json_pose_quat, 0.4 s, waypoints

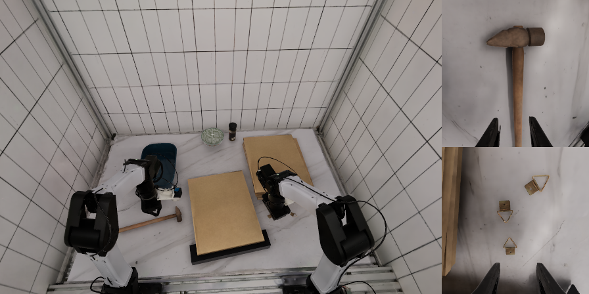R 284 -205 54, 5 -13 -99, -92 -40 1, 42. L 277 264 72, -13 -5 -99, -95 -29 14, 31. Camera -113 1 919, 65 1 -76, 2 -100 0
{"right": {"position": [0.284, -0.205, 0.054], "rotation": [0.040, 0.834, -0.547, 0.057], "gripper": 0.042}, "left": {"position": [0.277, 0.264, 0.072], "rotation": [0.058, 0.803, -0.593, -0.039], "gripper": 0.031}}

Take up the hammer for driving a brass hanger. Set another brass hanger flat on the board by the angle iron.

{"right": {"position": [0.292, -0.202, 0.027], "rotation": [0.035, 0.835, -0.546, 0.058]}, "left": {"position": [0.267, 0.263, 0.035], "rotation": [0.061, 0.802, -0.592, -0.045], "gripper": 0.032}}
